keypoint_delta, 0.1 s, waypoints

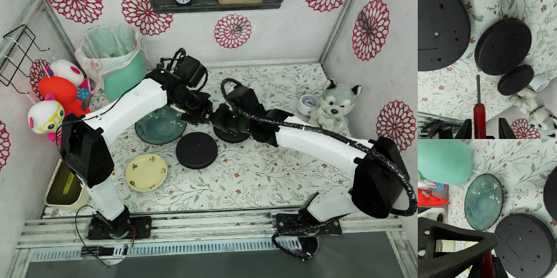R 1 629 491, -60 58 55, 70 71 1, 9. L -18 641 502, 45 87 19, 40 -39 83, 27. Camera 832, -2 84 55, 100 2 0

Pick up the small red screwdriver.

R503502500510509502497496502 L487483496498501506495504498
